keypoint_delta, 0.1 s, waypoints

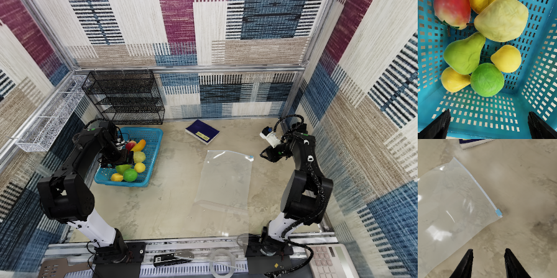R 252 727 483, -46 79 40, 77 13 63, 36. L -422 743 434, 1 100 7, 99 -2 14, 88. Camera 883, -2 79 62, 100 2 0

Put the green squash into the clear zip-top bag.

R500499500498501499505501505 L503509498494502495503499496
